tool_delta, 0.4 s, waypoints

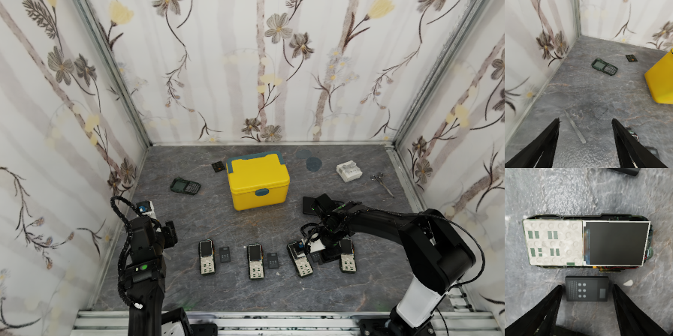R 207 890 346, -22 97 -9, -31 1 95, 68. L -303 741 372, -22 59 78, 96 0 27, 70. Camera 904, -1 78 63, 100 2 0

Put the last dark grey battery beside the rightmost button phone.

R509504436499499502501 L500500500500500500501
